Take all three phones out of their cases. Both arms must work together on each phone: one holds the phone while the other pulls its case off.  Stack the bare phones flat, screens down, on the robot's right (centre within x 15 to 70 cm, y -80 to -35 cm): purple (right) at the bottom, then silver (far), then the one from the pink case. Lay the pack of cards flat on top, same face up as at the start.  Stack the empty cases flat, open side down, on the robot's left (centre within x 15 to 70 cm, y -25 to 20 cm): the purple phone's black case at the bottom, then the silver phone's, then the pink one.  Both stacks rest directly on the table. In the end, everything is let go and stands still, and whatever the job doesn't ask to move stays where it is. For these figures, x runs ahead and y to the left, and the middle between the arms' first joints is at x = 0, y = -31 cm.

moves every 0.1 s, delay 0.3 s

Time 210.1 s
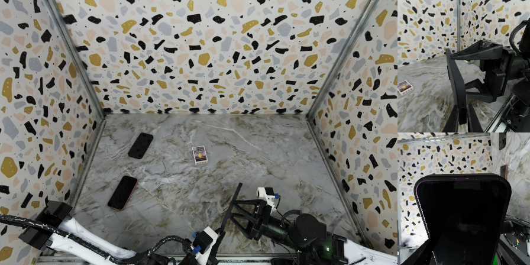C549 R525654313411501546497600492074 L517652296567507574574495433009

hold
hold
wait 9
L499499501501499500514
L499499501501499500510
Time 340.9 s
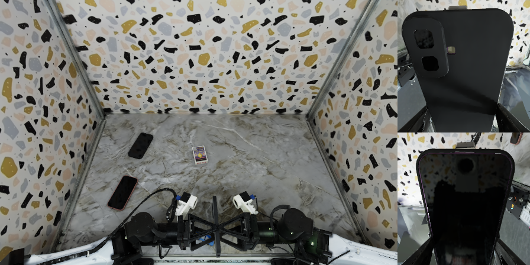C549 R514655297400501502501600499073 L513656296600494502494400499074

R498497498 L498503499
R499497499 L499502499
R500497499 L499501498
R500497499 L499502499
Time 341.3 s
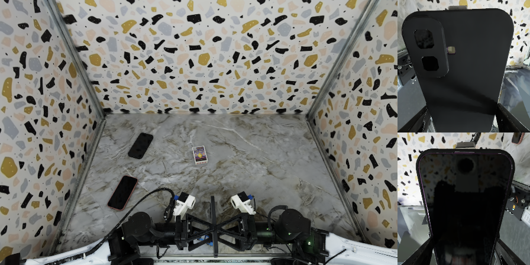C549 R512655297400501502501600499073 L512656296600495501495400499074

R500497499 L500503499
R500498499 L500503499
R500498499 L500502499
L499502498
L500502499
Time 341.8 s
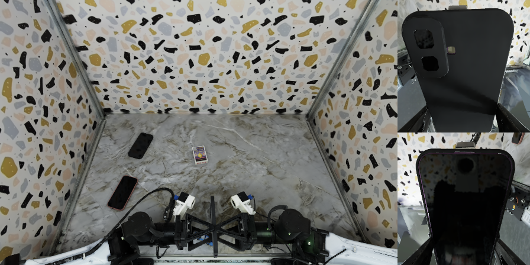C549 R512655297400501502501600499073 L511656296600495501495400499074

L500502499
L500503499
L500502499
L500502499500501501516
L500503499500501501516
L500502499500500500512
R501495501 L500502501
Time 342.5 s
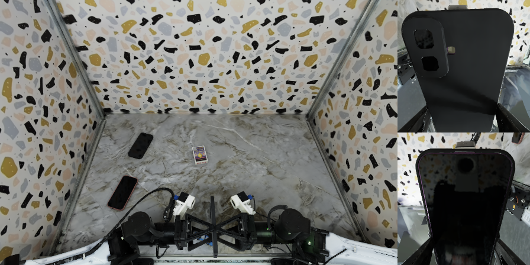C549 R512655297400501502501600499073 L511656296600495501495400499075

R501495502 L500501502
R501495502 L500502503
R501495501 L500502502
R501495500
R501496501
R500497501 L500502502
R500497501 L500503502
